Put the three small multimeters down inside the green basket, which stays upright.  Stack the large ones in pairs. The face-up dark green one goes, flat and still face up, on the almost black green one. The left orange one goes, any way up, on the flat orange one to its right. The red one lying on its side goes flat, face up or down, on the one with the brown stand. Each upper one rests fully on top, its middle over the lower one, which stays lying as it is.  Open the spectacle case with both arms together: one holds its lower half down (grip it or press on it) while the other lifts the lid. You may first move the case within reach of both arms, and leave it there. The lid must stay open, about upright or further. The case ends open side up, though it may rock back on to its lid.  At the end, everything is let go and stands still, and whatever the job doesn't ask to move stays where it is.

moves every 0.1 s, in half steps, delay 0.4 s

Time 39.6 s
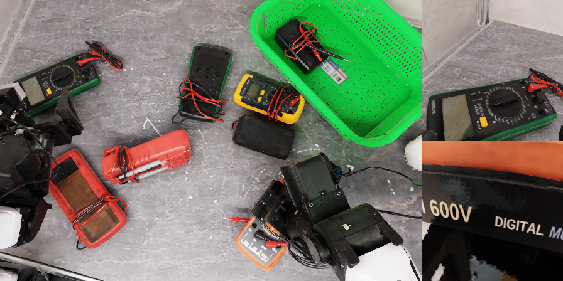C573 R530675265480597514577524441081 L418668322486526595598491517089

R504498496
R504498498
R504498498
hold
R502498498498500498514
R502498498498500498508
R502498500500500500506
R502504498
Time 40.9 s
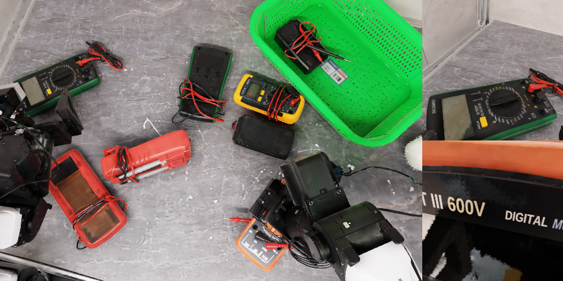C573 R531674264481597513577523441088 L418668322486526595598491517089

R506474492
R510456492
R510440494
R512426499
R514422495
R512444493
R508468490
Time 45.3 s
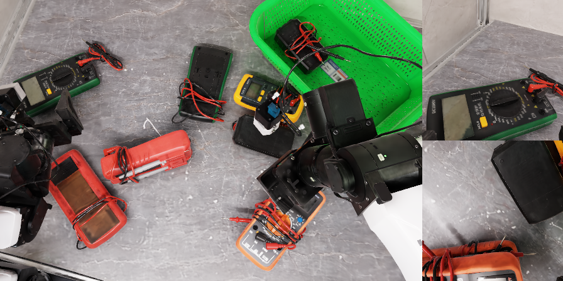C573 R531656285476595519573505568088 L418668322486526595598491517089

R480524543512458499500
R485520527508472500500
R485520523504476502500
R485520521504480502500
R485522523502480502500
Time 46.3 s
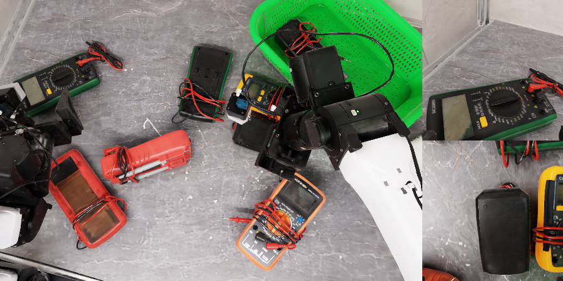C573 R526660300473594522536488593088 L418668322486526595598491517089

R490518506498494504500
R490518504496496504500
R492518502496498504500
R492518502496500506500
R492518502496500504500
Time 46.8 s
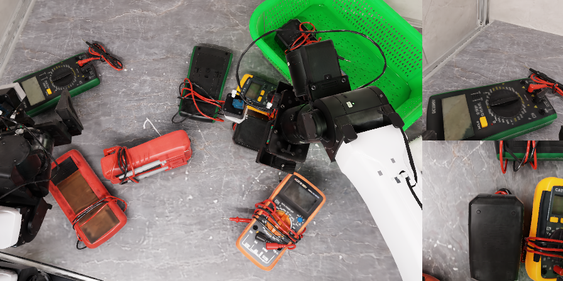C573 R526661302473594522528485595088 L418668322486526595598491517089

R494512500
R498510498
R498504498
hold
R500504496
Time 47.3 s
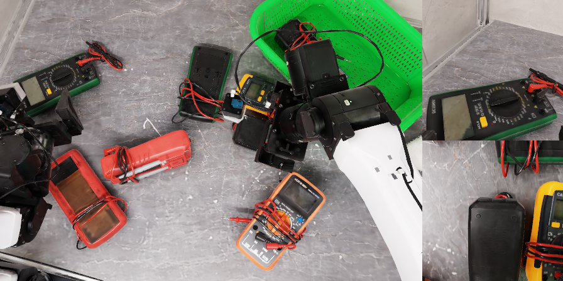C573 R525662303471593521527486595088 L418668322486526595598491517089

R500504496
R500504496
R500502496
hold
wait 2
R492528508497504488500
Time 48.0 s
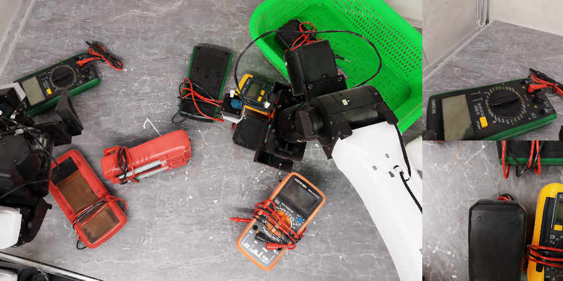C573 R524663303471593521527487595088 L418668322486526595598491517089

R483554515493508474500
R483556519493510472500
R485556519495508472500
R497544520499508476500
R505522520503508482500
R507524518505506488500
R505524516506502492500
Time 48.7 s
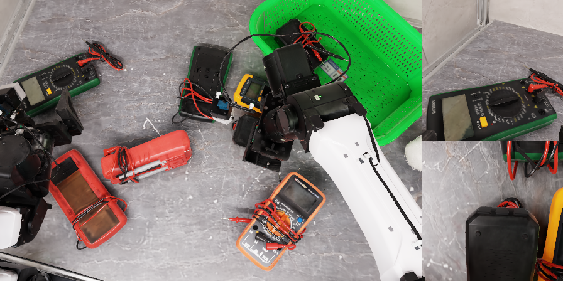C573 R522672304479596516528490595088 L418668322486526595598491517089

R503528516506500494500
R504528510504500494500
R504528508502500494500
R504524508502500494500
R504524508502500494500
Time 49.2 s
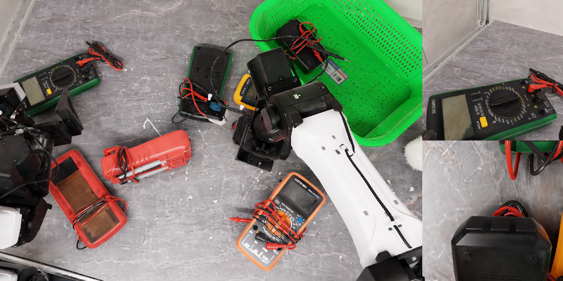C573 R522678306486598516531489595088 L418668322486526595598491517089

R504524508502500494500
R506526506502500494500
R506526506502500494500
R506522506502500494500
R506516506
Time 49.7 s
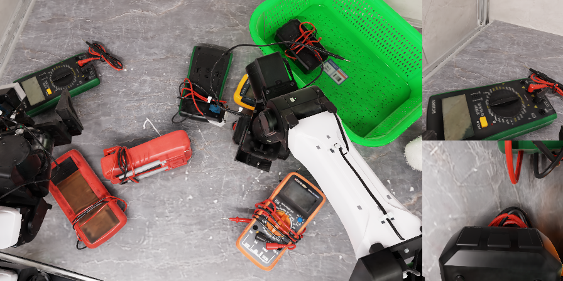C573 R522682307486598517531488594088 L418668322486526595598491517089

R506510506
R506508504
R506506504
R506506502500500494500
R506506502
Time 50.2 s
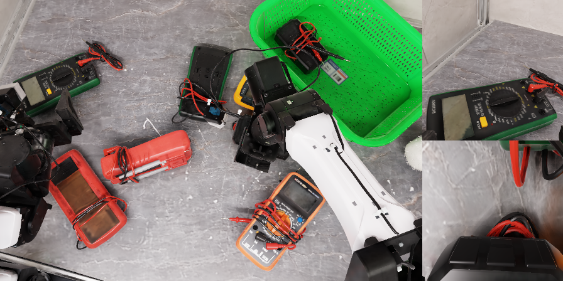C573 R521685307486598517531488594088 L418668322486526595598491517089

R504502502
hold
R498496502
R498496502
R498496502
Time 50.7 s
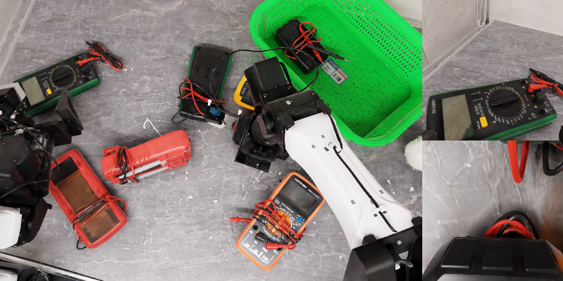C573 R522687307488598517531488594088 L418668322486526595598491517089

R496496504
R496496502
R496496502
R498496502
R498496502
R498498502500500500495
R498498500500500500495
R498500498500500500493
R500502496498500500493
R502502498498500500493
R502502498500500500493
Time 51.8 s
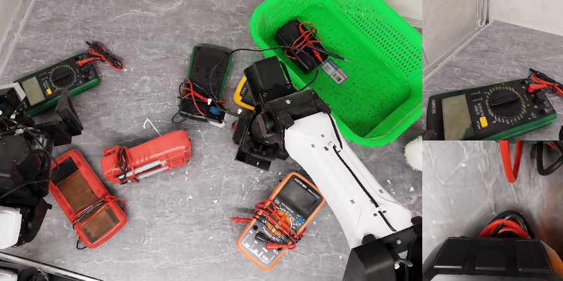C573 R522686308488598518531486594085 L418668322486526595598491517089

R502502498500500500493
R502502498500500500493
R502502498500500500493
R502502498500500500493
R502502496498500500493
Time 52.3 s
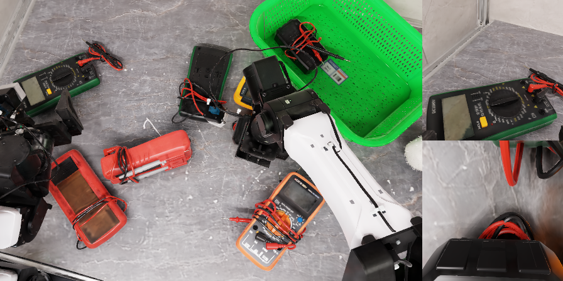C573 R522686308488598518531486594074 L418668322486526595598491517089

R502502496498500500495
R502502496498500500495
R502502496498500500506
R502502496
R502494496
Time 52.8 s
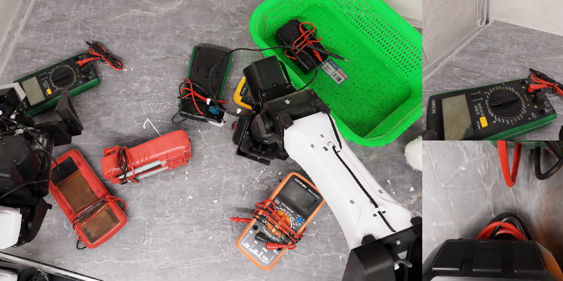C573 R522686308488598518531486594067 L418668322486526595598491517089

R502484498
R502466498
R502448498
R500426502
R496412510
R496426510506500502500
R498446508506500502500
R500464504
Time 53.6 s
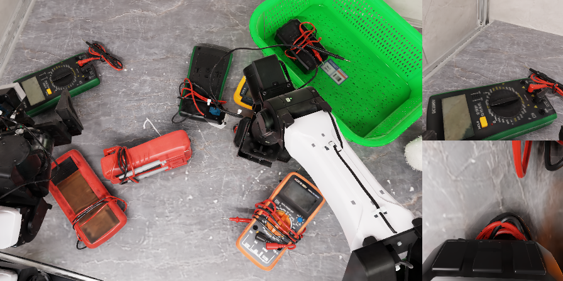C573 R523684306489598515531489595067 L418668322486526595598491517089

R500466506506500502500
R498464510510500504500
R495464512510500504500
R495464514510500504500
R495466514510500504500
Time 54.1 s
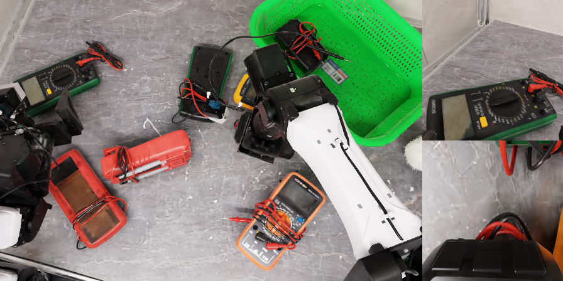C573 R523678306490599513531490595067 L418668322486526595598491517089

R496468510510500502500
R498478506506500502500
R498490504
hold
R500508498
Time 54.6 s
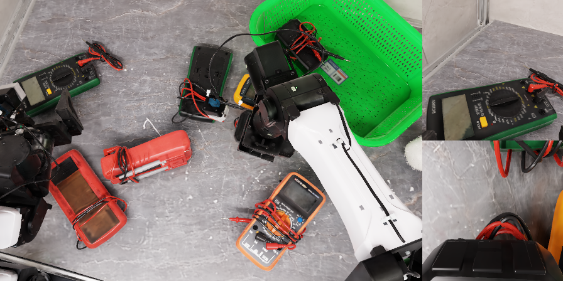C573 R522676307489598515531489594067 L418668322486526595598491517089

R500510498
R502510498
R502510498
R502510498
R500510498
R500508498
R500508498
R520484507500500500500
R537460518502502500500
R551436526506502502500
R563424533508502502500
R567430531506502502500
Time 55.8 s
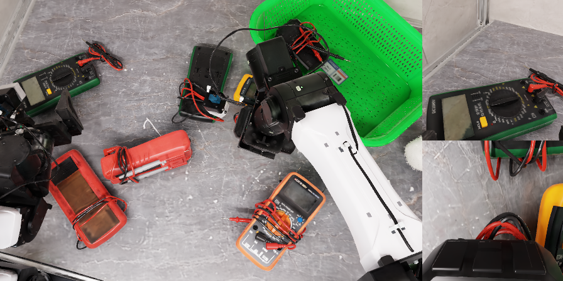C573 R522673308488598518531486594067 L418668322486526595598491517089

R565436527504500502500
R563456533504500500500
R562480539504500500500
R545506526
R545520532500500500500
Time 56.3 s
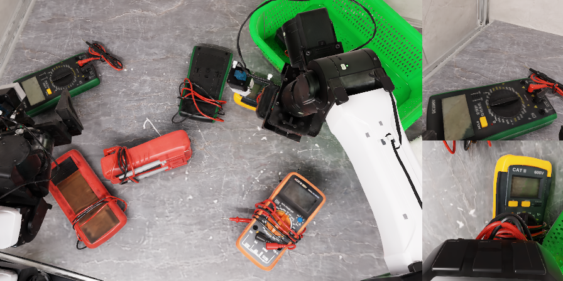C573 R531661314488596524534482592067 L418668322486526595598491517089

R548520542506500500500
R536516542508500502500
R546516554512502503500
R549516564516502501500
R538516558514502501500
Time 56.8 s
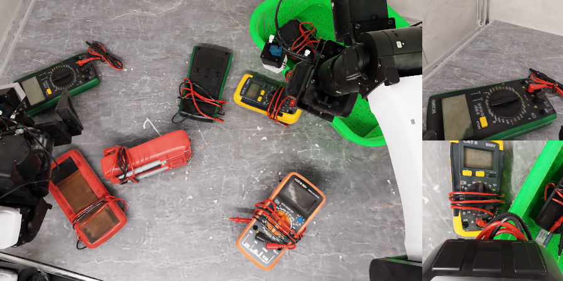C573 R545653321489595530536476590067 L418668322486526595598491517089

R543522562514502501500
R547526566516502501500
R538522558514500501500
R543532560514502501500
R545536564514502501500
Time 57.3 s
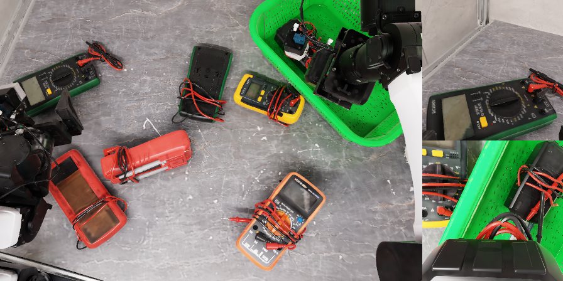C573 R553655328490593535538472588067 L418668322486526595598491517089

R534530556514500501500
R538540556514500501500
R542548556514500501500
R532542549512500501500
R538558552510500500500
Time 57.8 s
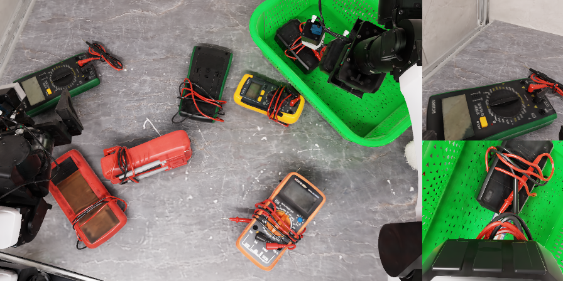C573 R563660338491591541541466585067 L418668322486526595598491517089

R538558552510500500500
R532542551512500501500
R530538547512500501500
R524532541512500501500
R520530537512498501500
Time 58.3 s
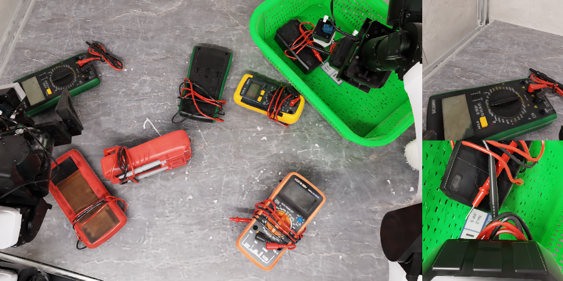C573 R570669344492590544542463583067 L418668322486526595598491517089

R519530533510498500500
R513532529508498500500
R509532522506500500500
R505528520506500500500
R503526518506500500500
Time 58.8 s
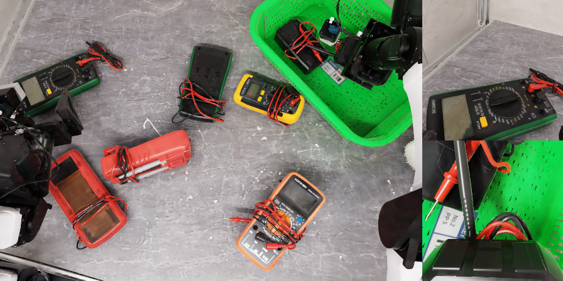C573 R576675349493588547542460581067 L418668322486526595598491517089

R503532514
R504536510
R504528510
R503516512
R504510510
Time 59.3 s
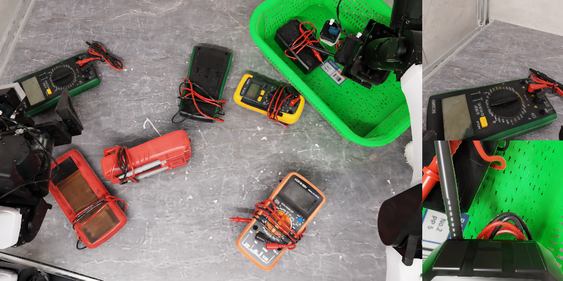C573 R577679351494587548542458581067 L418668322486526595598491517089

R502510508
R502510508
R504510508
R502510506
R502510504
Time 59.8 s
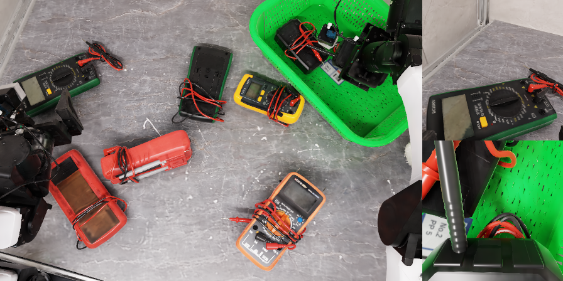C573 R577681352494587548542458581067 L418668322486526595598491517089

R502510500
R502510498
R500508498
R500506496
R500506496
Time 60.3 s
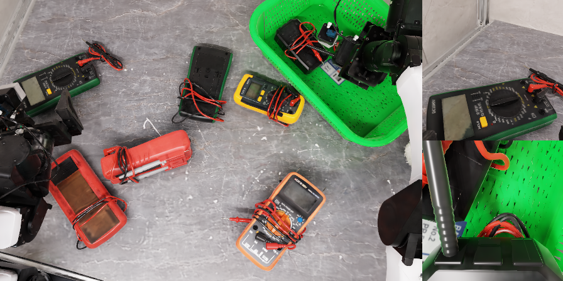C573 R577682353494586550542457580067 L418668322486526595598491517089

R500506496
R500506496
R500506496
R500506496
R500506496
R500506496
R500504496
R500506496
R500506496498500500514
R500504498498500500514
R500502500500500500509
R498496502
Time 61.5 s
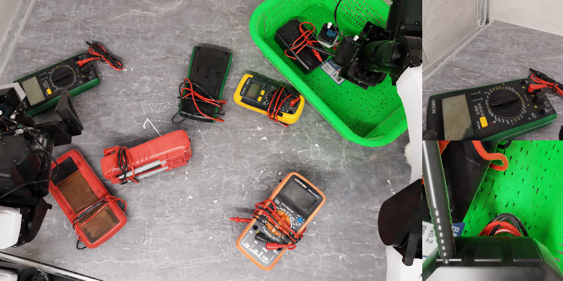C573 R577682353493586551542456580067 L418668322486526595598491517089

R498496502
R498496502
R498496502
hold
R494482494
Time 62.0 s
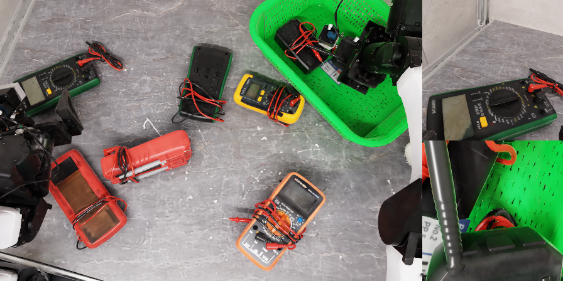C573 R577683352493587549542458581080 L418668322486526595598491517089

R493468488
R491452480
R489434473
R485412469
R481392469
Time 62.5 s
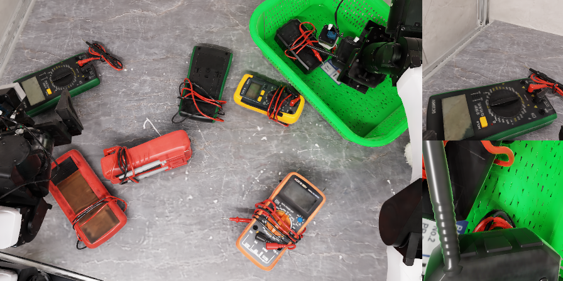C573 R577683353493586550542457580080 L418668322486526595598491517089

R483398479506500498500
R486416489508500498500
R490440498508500498500
R494454500506502498500
R494454500506502498500
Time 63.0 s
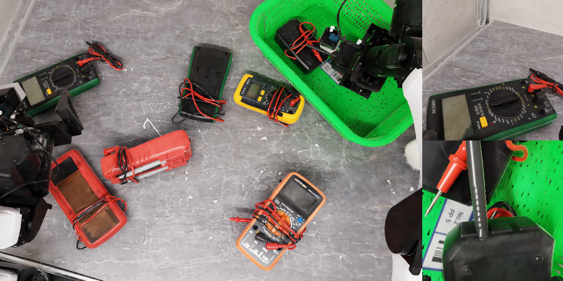C573 R576678348492588547542460582080 L418668322486526595598491517089

R494454500506502498500
R494454504508500498500
R496456506508500498500
R500466508508500498500
R502482506
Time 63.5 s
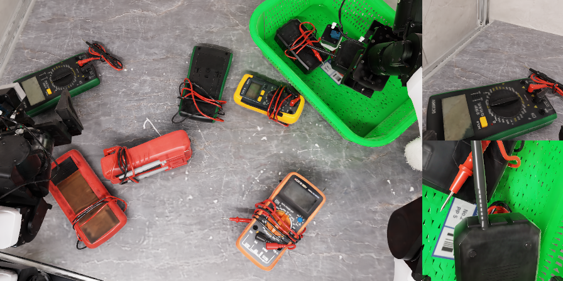C573 R575675346492588546542461582080 L418668322486526595598491517089

R504498502
R502506502
R502506502
R502506502
R502506502
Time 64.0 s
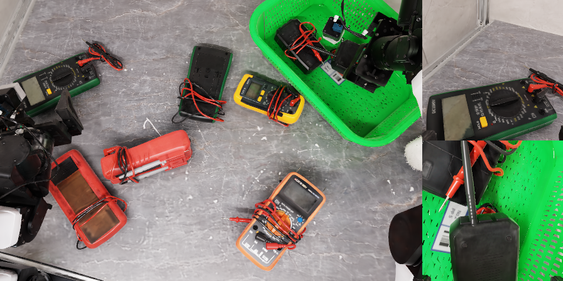C573 R575668347493586550542457580080 L418668322486526595598491517089

R502506502
R502506502
R502506502
R502506502
R502506500
R500506500 L524496505494512508500
R500506500 L550492510487524515500
R500508498 L569486515483536521500
R500508498 L581486516481542525500
R500508498 L582498512475544529500
R500508498 L582510508471546531500
R500508498 L582510506471546533500
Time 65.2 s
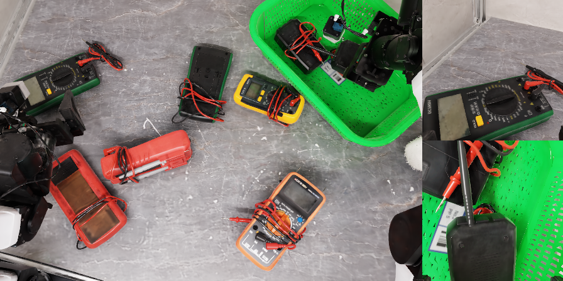C573 R575668347493586550542457580080 L421667322489528595599494513089

R500508498 L582506504473546533500
R500508498 L584504502473546531500
R500506498 L582502502475546531500
R500506498 L582504502475548529500
R500506498 L582512500473548531500
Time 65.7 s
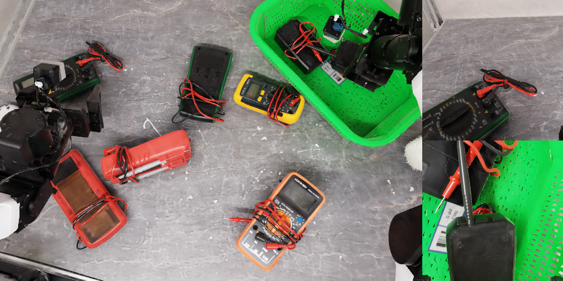C573 R575668347493586551542457580080 L436664327508539592599510487089

R500506498 L584522496471548531500
R500506498 L584522494473550531500
R500506498 L584520492475550529500
R500506498 L584518492475552527500
R500506498 L587518490475552525500
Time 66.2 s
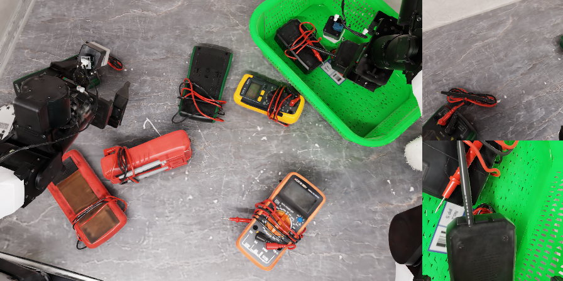C573 R575668347493586551542457580080 L451660330525551582589523460089

R500506498 L587516488475552523500
R498506498 L587518484475554521500
R498506498 L587520482477554521500
R500504498 L587522480477556519500
L587524478477556519500
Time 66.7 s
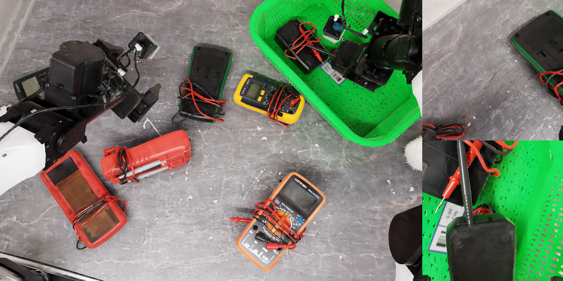C573 R575668347493586551542457580080 L466660332536563568571529436089

L587524478477556517500
L587524476477556517500
L585524472475558517500
L585524470475558517500
L556524466479542513500
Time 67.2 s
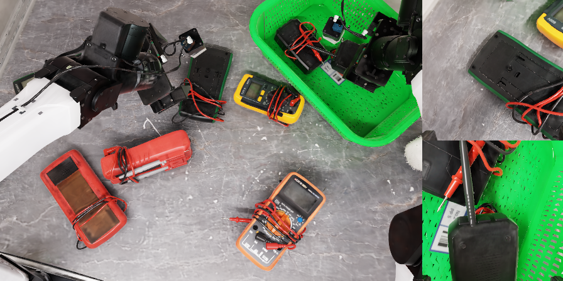C573 R575669347493586550542457580080 L485660334547575547542528414089

L548526462477540511500
L540526462477536513500
L549520474479536511500
L533522469482528507500
L526524463480526509500
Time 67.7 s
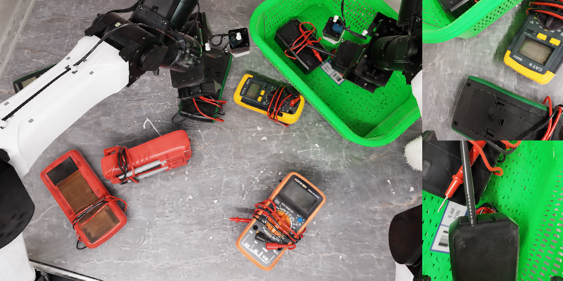C573 R575669347493586550542457580080 L501661336552581527512525404089

L520524463480524509500
L525520473484522507500
L523522469484520505500
L519524467482518505500
L519522469482518505500
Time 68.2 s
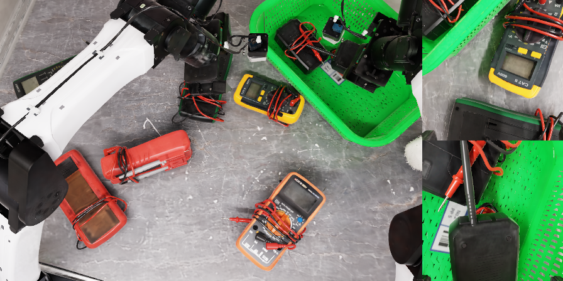C573 R575669347493586550542457580080 L508661336551585516496520402089

L519520471484518505500
L515520469484516505500
L509522466484514505500
L503522468484510505500
L501520470484508503500
